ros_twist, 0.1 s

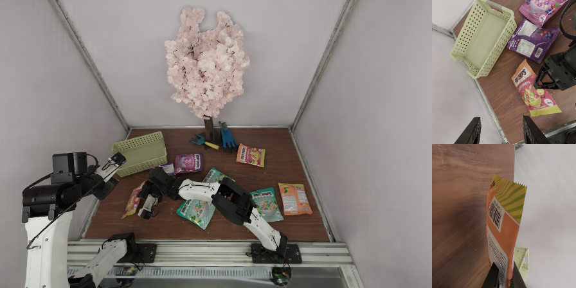R 209 291 112, -1 86 -51, 1 51 86, 12. L 190 323 311, 63 6 -77, -49 -75 -45, 44. Camera -125 -71 871, 65 2 -76, 1 -100 -2

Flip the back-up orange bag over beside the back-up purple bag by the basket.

right_twist: {linear: {x: 0.001, y: -0.010, z: -0.050}, angular: {x: 0.00, y: 0.00, z: 0.00}}
right_gripper: {position: 0.000}
left_twist: {linear: {x: 0.000, y: 0.000, z: 0.000}, angular: {x: 0.00, y: 0.00, z: 0.00}}
left_gripper: {position: 0.044}
